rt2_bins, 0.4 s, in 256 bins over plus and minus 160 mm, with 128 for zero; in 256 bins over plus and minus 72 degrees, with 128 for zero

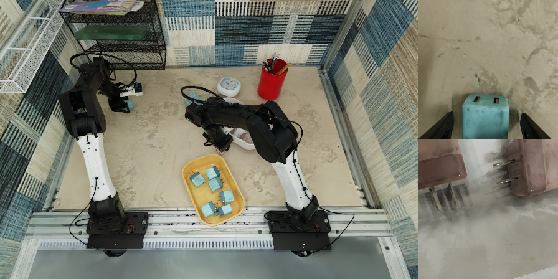R 291 -60 22, 7 -28 -96, -72 -67 14, 43. L 508 362 23, 17 -22 -96, -96 -24 -11, 69. Camera -184 -19 860, 52 1 -86, -1 -100 -2

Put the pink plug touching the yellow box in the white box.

0 137 118 206 121 115 130 255 128 128 128 128 128 128 62
